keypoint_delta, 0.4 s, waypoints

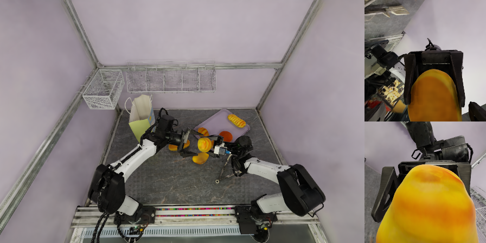R 99 631 379, -99 -11 13, 16 -67 72, 56. L 73 624 370, 96 25 -11, 26 -70 67, 96. Camera 900, 0 77 64, 100 0 0

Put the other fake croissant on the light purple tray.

R525510511507531545518565555 L483499504502500495492518506
